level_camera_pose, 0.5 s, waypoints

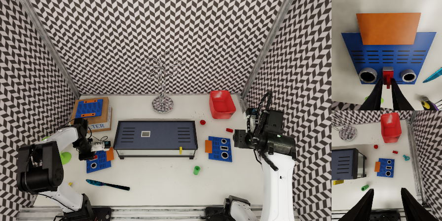R 307 624 363, -1 82 57, 100 4 -5, 57. L -390 852 389, -1 100 1, 29 1 -96, 16. Camera 889, 0 78 63, 100 1 0
R577656341499582557600504495057 L403713347499600501529501404016

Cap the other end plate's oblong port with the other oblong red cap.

R583673360500593537568528432028 L401706346497600499529500404015
